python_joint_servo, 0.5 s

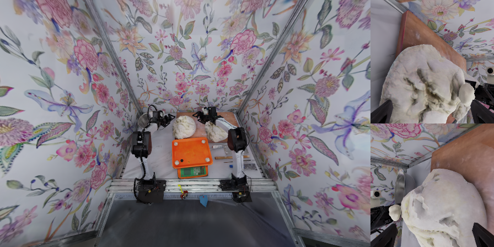R joints 15 129 103 -12 -37 43, 548 -49 147, 46 74 -48, 8 -58 -81, 92. L joints -1 115 80 -4 39 -43, 525 190 144, 61 -63 -48, 4 -59 81, 92. Camera -127 59 893, 63 0 -78, 0 -100 0
right.servo_j([0.260, 2.251, 1.802, -0.213, -0.641, 0.758])
right.gripper.move(0.092)
left.servo_j([-0.013, 2.006, 1.400, -0.067, 0.674, -0.749])
left.gripper.move(0.092)

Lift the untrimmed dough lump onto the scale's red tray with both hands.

right.servo_j([0.262, 2.300, 1.788, -0.170, -0.619, 0.767])
right.gripper.move(0.093)
left.servo_j([-0.015, 2.064, 1.410, -0.059, 0.672, -0.756])
left.gripper.move(0.093)
